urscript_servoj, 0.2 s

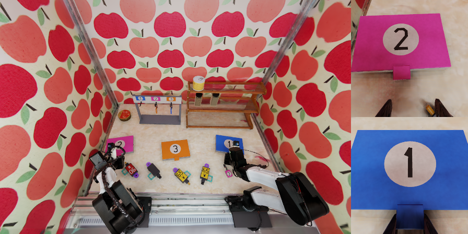R joints 17 70 11 11 19 20, 270 -278 21, 70 -13 -70, -18 -98 0, 30. L joints 43 62 22 -14 25 28, 235 421 60, 67 4 -74, 10 -99 4, 52. Camera -131 77 889, 64 0 -77, -1 -100 0
servoj([0.2966, 1.2265, 0.2000, 0.1840, 0.3374, 0.3521]) # right
rq_move(174) # right
servoj([0.7490, 1.0825, 0.3804, -0.2526, 0.4363, 0.4841]) # left
rq_move(116) # left

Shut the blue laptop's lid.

servoj([0.2902, 1.2301, 0.2032, 0.1728, 0.3249, 0.3643]) # right
rq_move(184) # right
servoj([0.7552, 1.0752, 0.3528, -0.1619, 0.4010, 0.4485]) # left
rq_move(117) # left
